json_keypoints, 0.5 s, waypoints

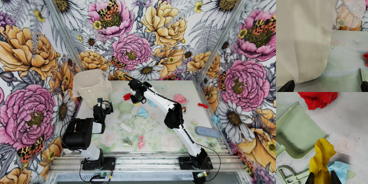R 413 76 119, 25 21 -94, 46 -89 -8, 23. L 395 319 113, 96 6 -27, 6 -100 2, 94. Camera -128 56 880, 64 0 -77, 0 -100 -1
{"right": {"points": [382.6, 50.8, 231.7, 403.4, 95.3, 120.2, 422.9, 57.6, 116.9]}, "left": {"points": [279.3, 312.3, 145.8, 398.3, 262.2, 114.7, 391.0, 375.7, 112.1]}}

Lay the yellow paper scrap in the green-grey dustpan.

{"right": {"points": [388.5, 94.3, 192.9, 414.7, 149.4, 89.1, 430.8, 137.5, 88.8]}, "left": {"points": [279.4, 312.3, 146.0, 398.5, 262.2, 115.0, 391.2, 375.7, 112.4]}}
